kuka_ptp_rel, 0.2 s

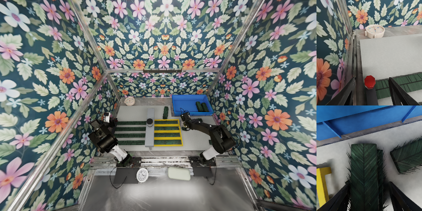R joints 24 90 46 -19 18 35, 334 -220 36, 49 -14 -86, -26 -97 1, 63. L joints 48 96 46 12 52 31, 357 509 109, 89 -17 -43, -18 -98 2, 58. Camera -119 63 898, 63 0 -77, -1 -100 0

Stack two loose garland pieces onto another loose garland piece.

R: PTP_REL {A1 0.03, A2 0.83, A3 -0.45, A4 1.43, A5 0.05, A6 0.05}
R: GRIP(64.0)
L: GRIP(58.4)
